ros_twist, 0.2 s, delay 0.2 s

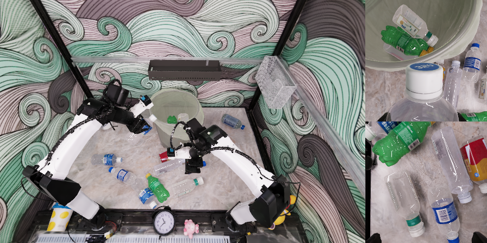R 201 -87 204, 1 38 -93, 100 6 3, 85. L 334 96 317, 37 -52 -77, -80 -60 2, 61. Camera -127 -71 879, 64 0 -76, 1 -100 0

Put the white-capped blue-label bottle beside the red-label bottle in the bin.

right_twist: {linear: {x: -0.018, y: -0.008, z: -0.045}, angular: {x: -0.04, y: 0.01, z: 0.20}}
right_gripper: {position: 0.085}
left_twist: {linear: {x: 0.008, y: -0.006, z: 0.011}, angular: {x: -0.02, y: -0.01, z: 0.03}}
left_gripper: {position: 0.054}
